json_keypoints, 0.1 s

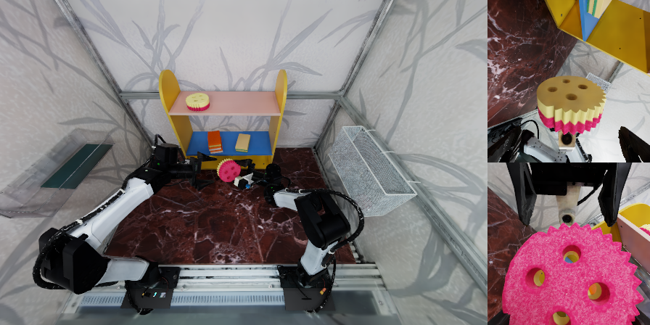R 378 -11 228, 33 94 6, 50 -23 84, 84. L 347 73 267, 33 -84 -43, 55 -19 81, 95. Camera -50 -59 799, 64 0 -77, 0 -100 0
{"right": {"points": [338.7, -124.5, 221.5, 352.7, 0.2, 185.0, 404.2, -23.2, 271.7]}, "left": {"points": [306.8, 173.5, 318.6, 378.8, 61.6, 314.1, 315.1, 83.8, 220.6]}}

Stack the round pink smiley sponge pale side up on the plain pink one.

{"right": {"points": [338.7, -124.5, 221.5, 357.6, -2.0, 193.2, 399.3, -20.9, 263.4]}, "left": {"points": [314.2, 163.2, 316.3, 386.4, 51.1, 315.2, 325.1, 72.8, 218.8]}}
